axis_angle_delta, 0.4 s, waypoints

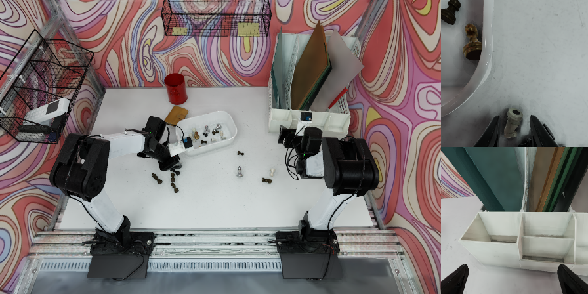R 413 -306 96, 94 6 -32, 2 -99 -11, 90. L 299 146 31, 15 -43 -89, -94 -34 1, 33. Camera -196 -28 879, 56 1 -83, 0 -100 -1

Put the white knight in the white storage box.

right position: 0.0 0.0 0.0
left position: 0.1 0.0 -1.6; rotation: 0.03 -0.64 -0.76 0.7; gripper: 3.5
